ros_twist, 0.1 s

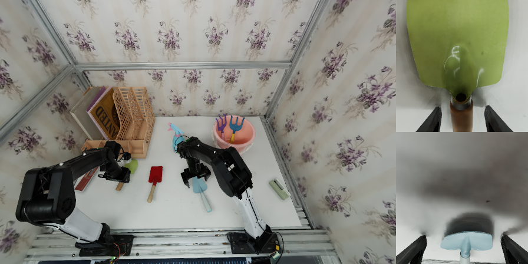R 258 -67 15, -31 -11 -95, 35 -94 -1, 89. L 275 319 18, -1 0 -100, -21 -98 0, 50. Camera -61 -65 795, 65 -1 -76, -1 -100 0

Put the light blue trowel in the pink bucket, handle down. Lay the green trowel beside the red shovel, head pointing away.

right_twist: {linear: {x: 0.000, y: 0.000, z: 0.000}, angular: {x: 0.00, y: 0.00, z: 0.00}}
right_gripper: {position: 0.089}
left_twist: {linear: {x: 0.000, y: 0.000, z: 0.000}, angular: {x: 0.00, y: 0.00, z: 0.00}}
left_gripper: {position: 0.050}
